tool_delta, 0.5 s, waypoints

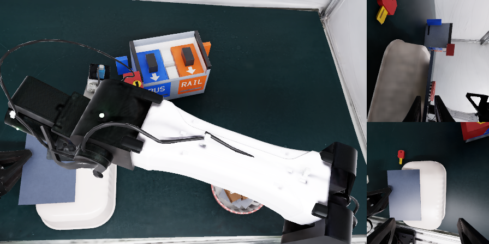R -116 503 201, -25 90 35, 97 24 7, 80. L -274 626 207, 73 24 65, 18 -97 15, 16. Camera 714, 8 90 44, 100 -9 0

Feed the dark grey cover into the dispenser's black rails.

R500500500500500500501 L501502500500501499484
